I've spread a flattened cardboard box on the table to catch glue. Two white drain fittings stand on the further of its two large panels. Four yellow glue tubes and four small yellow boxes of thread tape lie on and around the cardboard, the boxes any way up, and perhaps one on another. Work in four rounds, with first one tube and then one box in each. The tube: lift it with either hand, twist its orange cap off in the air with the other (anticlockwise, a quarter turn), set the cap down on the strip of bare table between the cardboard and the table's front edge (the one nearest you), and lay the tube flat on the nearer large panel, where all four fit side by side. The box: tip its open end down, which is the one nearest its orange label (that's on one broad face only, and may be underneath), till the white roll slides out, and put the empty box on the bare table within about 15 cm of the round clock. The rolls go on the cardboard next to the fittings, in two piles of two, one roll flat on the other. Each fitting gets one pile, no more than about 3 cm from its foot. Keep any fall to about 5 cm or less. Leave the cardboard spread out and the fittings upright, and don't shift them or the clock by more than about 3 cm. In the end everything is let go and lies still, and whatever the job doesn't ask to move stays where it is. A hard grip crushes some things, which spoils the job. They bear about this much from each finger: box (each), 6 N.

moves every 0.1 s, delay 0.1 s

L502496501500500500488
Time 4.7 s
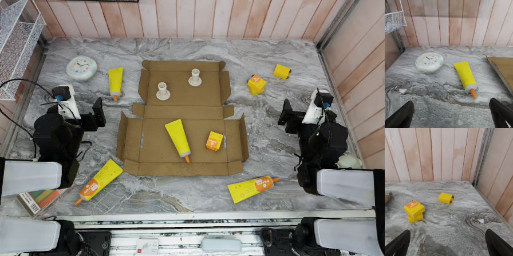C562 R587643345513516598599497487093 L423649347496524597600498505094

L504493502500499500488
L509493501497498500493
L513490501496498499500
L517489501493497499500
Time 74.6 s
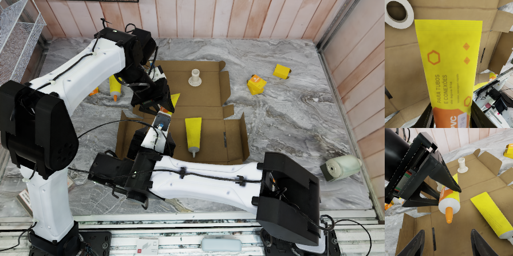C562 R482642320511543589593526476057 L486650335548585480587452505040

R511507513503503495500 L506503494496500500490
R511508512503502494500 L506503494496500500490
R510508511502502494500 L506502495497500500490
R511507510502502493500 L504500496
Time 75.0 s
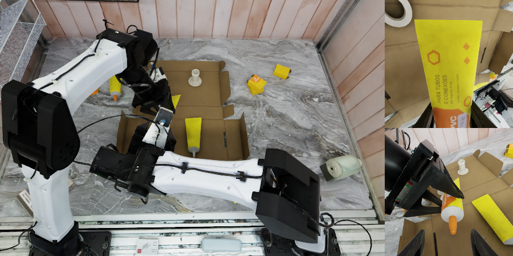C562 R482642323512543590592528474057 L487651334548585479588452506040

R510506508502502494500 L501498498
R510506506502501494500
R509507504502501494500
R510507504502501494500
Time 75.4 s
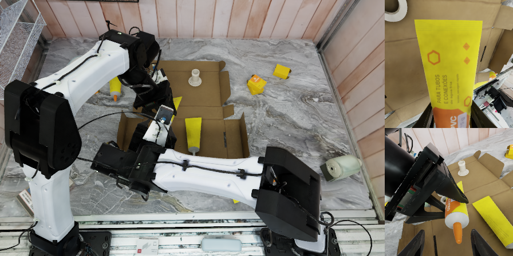C562 R482642324512543590592528475057 L488651334548585477588452507040

R511506504501502494500
R511506504501502494500
R510504503501502494500 L500499502
R508504501501501495500
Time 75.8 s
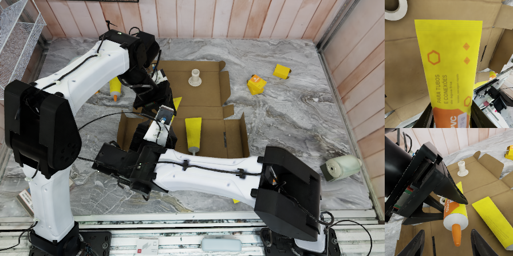C562 R483642325512542590593527474057 L488651333548585477588452507040

R505504500501501496500
R503503500
hold
hold
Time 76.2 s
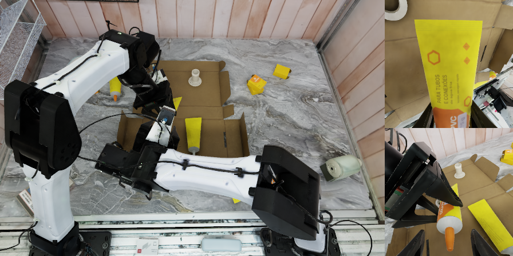C562 R485643325515540590594523474057 L488651333548585477588452507040

hold
hold
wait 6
R499499500500500501460
R499499500500500501460
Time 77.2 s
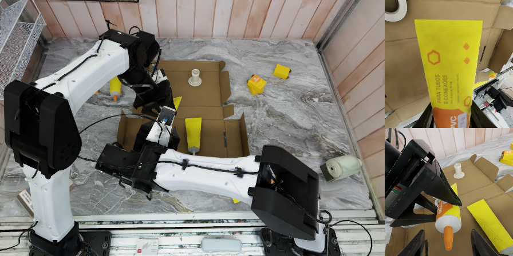C562 R485643325516540590594523474048 L488651334548585478588452507040

R499499500500500501461
R499499500500500501482
R498499500500500501490
R498499500500500501490
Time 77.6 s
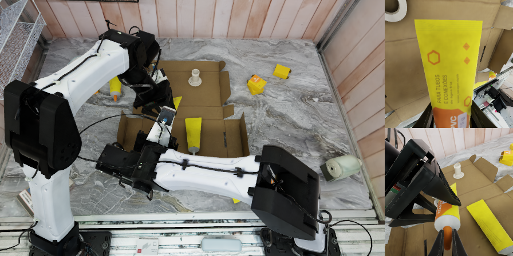C562 R486644325516540590594522473011 L488651334548585478588452507040

R498499500500500501490
R499499500497491482490
R499499500495483463490
R499499500493476447490
R499499500491472438490
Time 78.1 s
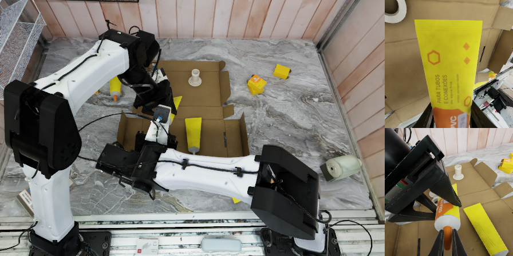C562 R486644325516540590598505480011 L488651334548585478587452507040

R499499500491470433490
R498499500491469431490 L499500498
R498499500490469430490 L499500498
R498499500490469430490 L499500498
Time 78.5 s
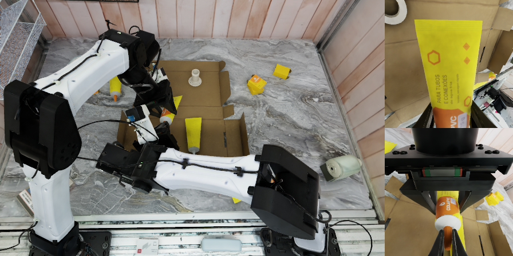C562 R486644325516540590578439513011 L488651334548585478587452507040

R498499500490469431490 L500500498
R498499500490469431490 L500500498
R498500500493477450490 L499500498
R498500500495485469490 L499500497
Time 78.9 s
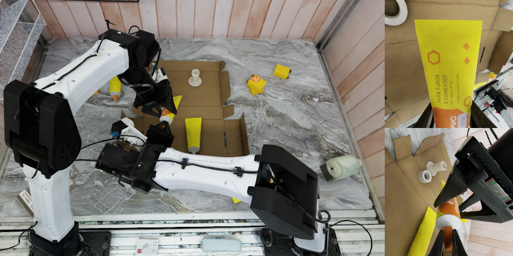C562 R486644325516540590528410534011 L488651334548585479587452507040

R498501500497492484490 L499500497
R498501499498495493490 L499500498
R498501499499497497490 L499500498
R498501499 L499500498
